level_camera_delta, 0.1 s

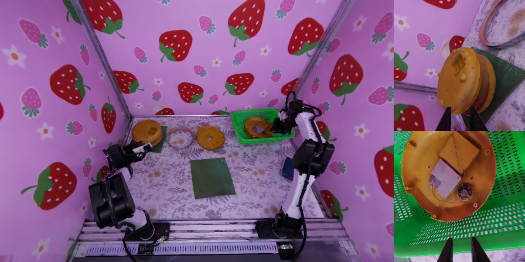R 460 735 618, -20 92 35, 93 29 -23, 20. L -313 734 515, 23 32 92, 42 82 -39, 21. Camera 874, 0 77 64, 100 0 0

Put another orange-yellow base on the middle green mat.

R520509535510498500499 L517510488485492489499
